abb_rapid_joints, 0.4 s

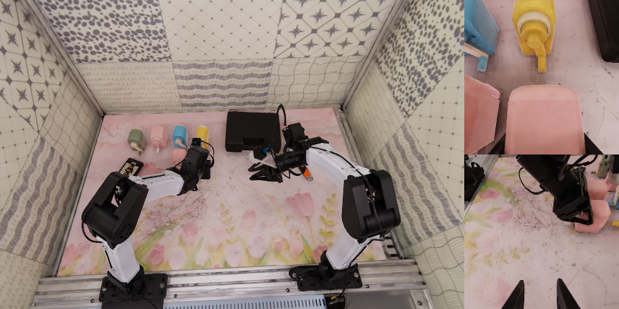R joints 13 99 68 -43 -57 -70, 307 -85 158, -5 85 -52, 100 4 -2, 30. L joints -33 107 57 2 -19 -19, 413 105 56, 70 -8 -71, -10 -99 1, 54. Camera -100 9 906, 55 -3 -84, -5 -100 0
T_ROB_R: MoveAbsJ [13.5,98.6,68.1,-42.8,-57.2,-69.8], vmax, fine, tool0;
T_ROB_R: g_MoveTo 29.7;
T_ROB_L: MoveAbsJ [-32.7,107.2,57.0,2.1,-18.9,-18.7], vmax, fine, tool0;
T_ROB_L: g_MoveTo 54.4;

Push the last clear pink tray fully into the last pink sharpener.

T_ROB_R: g_MoveTo 29.8;
T_ROB_L: MoveAbsJ [-32.9,110.8,56.6,7.3,-22.7,-20.2], vmax, fine, tool0;
T_ROB_L: g_MoveTo 36.0;
